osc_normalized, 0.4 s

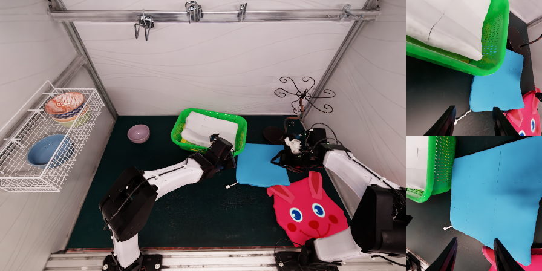R 349 -270 120, 38 42 -82, -7 -88 -48, 51. L 361 -51 124, 54 -46 -71, -4 -85 52, 47. Camera -58 60 793, 64 -1 -77, -1 -100 0

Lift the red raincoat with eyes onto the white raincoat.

[-0.166, -0.129, -0.037, -0.016, -0.033, 0.019, -0.10, -0.214, -0.189, -0.043, -0.020, 0.028, 0.038, -0.11]
